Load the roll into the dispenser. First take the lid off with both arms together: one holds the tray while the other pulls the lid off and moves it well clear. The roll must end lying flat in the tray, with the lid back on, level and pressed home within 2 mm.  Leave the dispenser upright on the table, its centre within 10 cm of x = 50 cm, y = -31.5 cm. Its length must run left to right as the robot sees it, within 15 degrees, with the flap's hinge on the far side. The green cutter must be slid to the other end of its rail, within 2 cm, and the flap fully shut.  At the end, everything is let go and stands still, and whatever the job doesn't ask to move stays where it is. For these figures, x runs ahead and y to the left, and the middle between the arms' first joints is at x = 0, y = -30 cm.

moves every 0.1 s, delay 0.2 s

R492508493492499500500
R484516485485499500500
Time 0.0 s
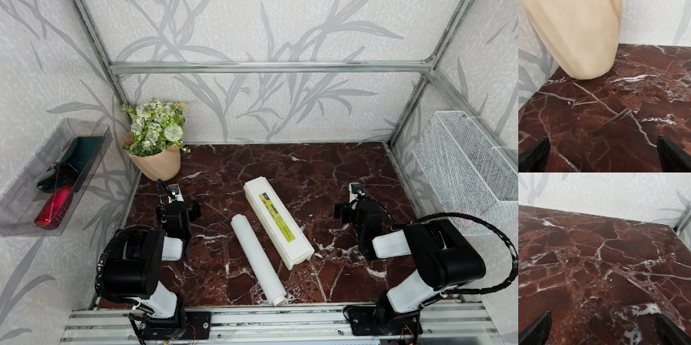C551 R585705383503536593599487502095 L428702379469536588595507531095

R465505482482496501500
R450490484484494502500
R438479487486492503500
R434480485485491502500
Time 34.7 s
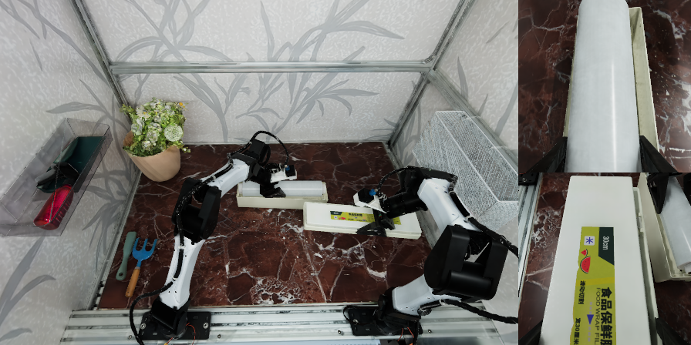C551 R575683348428570506509502600085 L524704393569572507498512401059

L499506499501501504514
L499505499501501504506
L498506500501501504500
L496512496498500504500
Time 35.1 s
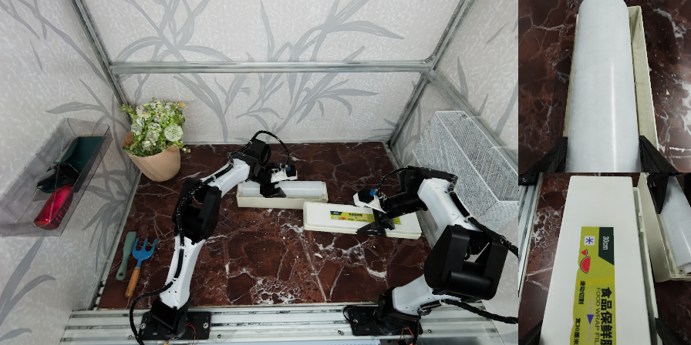C551 R575683348428570506509502600085 L525702394569572509497515401068

L494512496496499504500
L495511496496499503500
L496510496496499502500
L497501497498499501500
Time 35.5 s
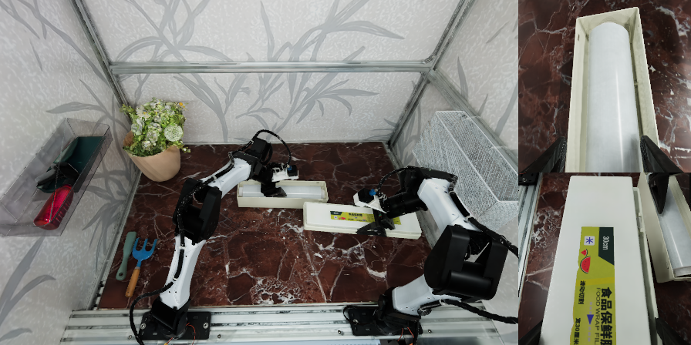C551 R575683348428570506509502600085 L525703394567574509496516401065

L498495498499499500500
L498486498501499499500
L498477498503499498500
L500465503505498496500
L501453507508496494500
L498449509509488490500
L496448512509480487500
L486454505506470484500
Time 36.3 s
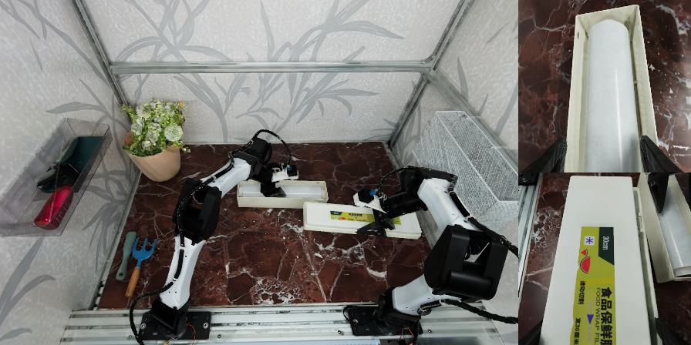C551 R575683348428570506509502600085 L525701394567573512499517401065

L480460503504462481500
L471465498503456479500
L468463500505453477500
L466463500509451475500
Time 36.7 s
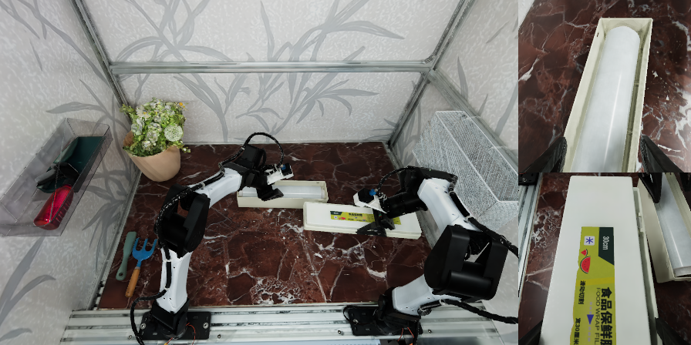C551 R575683348428570506509502600085 L517699388566569531530513406065

L466463500512449474500
L465466496514450475500
L462466494515450476500
L465466493516454477500
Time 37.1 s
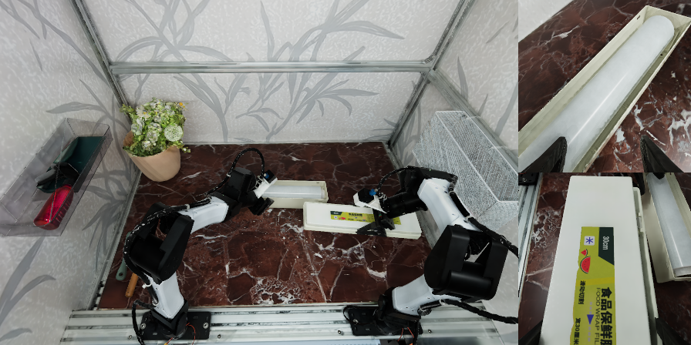C551 R575683348428570506509502600085 L507700382555562556566509425065

L468467491516458479500
L477470494514468483500
L484474494512477486500
L489474500510484488500
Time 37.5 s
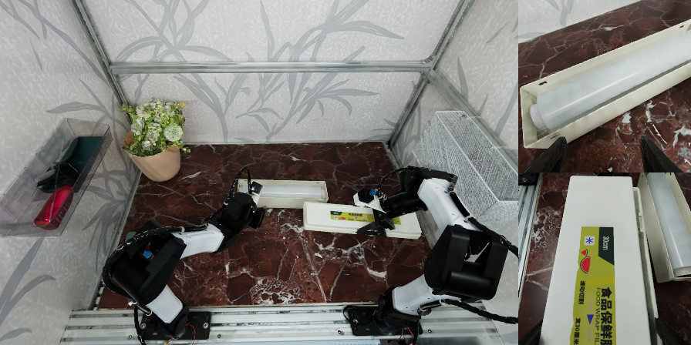C551 R575683348428570506509502600085 L498700373533552579591505459065

L492475503509490490500
L494475505508493491500
L496476505507495492500
L497478503507496493500
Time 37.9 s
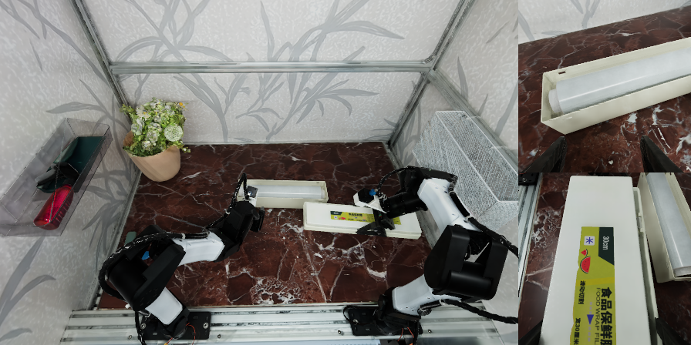C551 R575683348428570506509502600085 L496699372526548584595503468065

L497479503506496493500
L498482503505497494500
L499489502503498496500
L500496501
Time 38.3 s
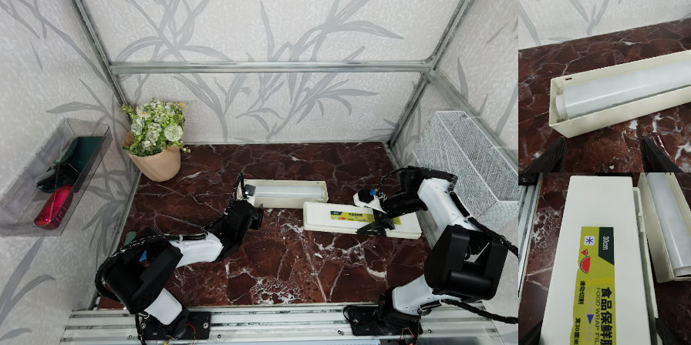C551 R575683348428570506509502600085 L495696373526544586596501471065

L500501500
L500502499
L500502499
L500502499
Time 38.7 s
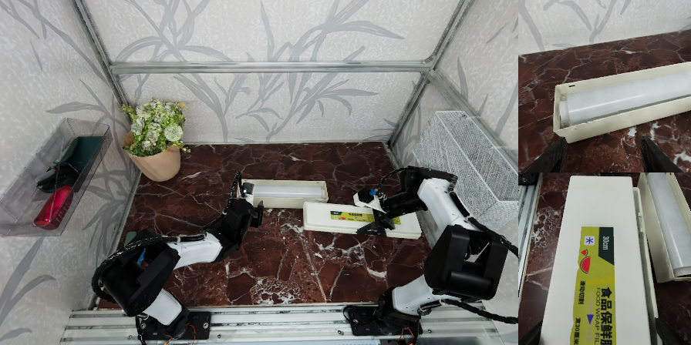C551 R575683348428570506509502600085 L495694373525541588596499473065

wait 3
R494501515501502500490
R488501530501504500490
R475503552501503501490
R464506567500501501490
R458509575
R456509576499501502490
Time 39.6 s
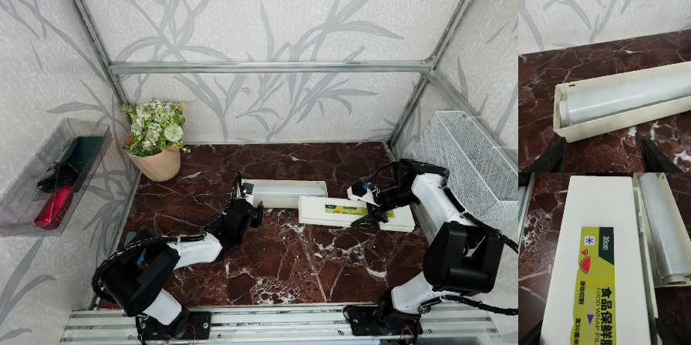C551 R569683359429570506508500600085 L495694373525541588596499473065

R456508571
R456508567
R446511559500503501490
R438512554501503501490
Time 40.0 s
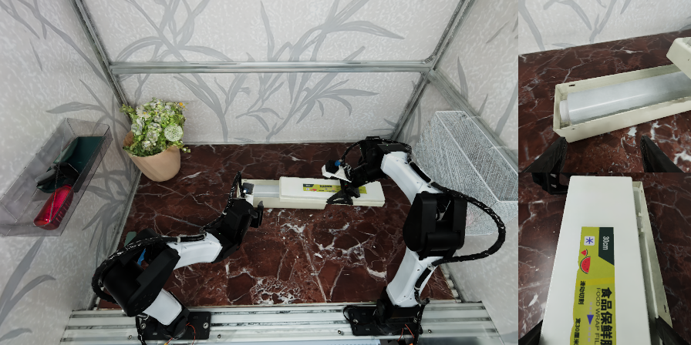C551 R554685380428570504506500600085 L495694373525541588596499473065

R429516539502501500490
R424519526502500500490
R438524516502500499490
R453526512502501499490
